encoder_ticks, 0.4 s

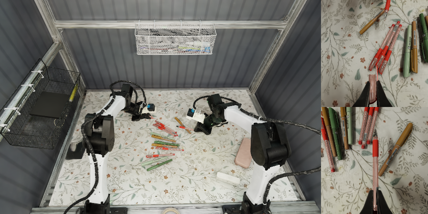R joints 12 111 79 -43 -26 -49, 385 -137 66, 13 50 -86, 92 -39 -9, 8. L joints -9 129 105 -51 43 88, 465 119 83, 9 -69 -72, -96 13 -24, 12. Camera -134 61 877, 64 -1 -77, -2 -100 -1
2189,3308,2947,1561,1748,1491,8,1949,3514,3248,1471,2532,3047,12

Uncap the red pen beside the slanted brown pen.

2095,3242,2864,1609,1770,1506,0,1985,3575,3317,1474,2530,2957,0
